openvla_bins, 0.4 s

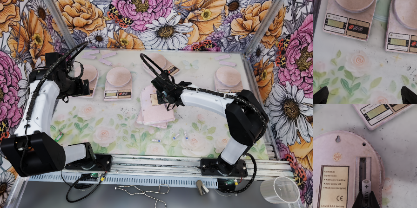R 47 -44 877, -8 -7 99, 99 -15 7, 9. L -354 -54 787, -6 12 99, 99 -15 8, 93. Camera 842, 0 -51 -86

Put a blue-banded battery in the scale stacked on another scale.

124 139 136 127 129 129 0 128 128 128 128 128 128 255
